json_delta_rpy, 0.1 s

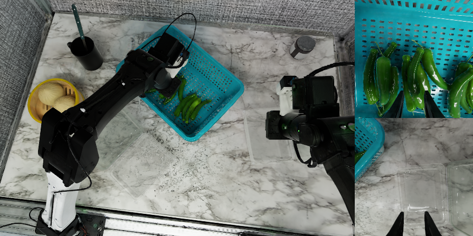R 339 -243 163, 34 4 -94, 11 -99 0, 26. L 467 65 53, 26 -15 -95, -55 -84 -2, 28. Camera 148 -3 756, 28 3 -96, 11 -99 0

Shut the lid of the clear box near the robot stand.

{"right": {"grip": 0.29}, "left": {"grip": 0.31}}
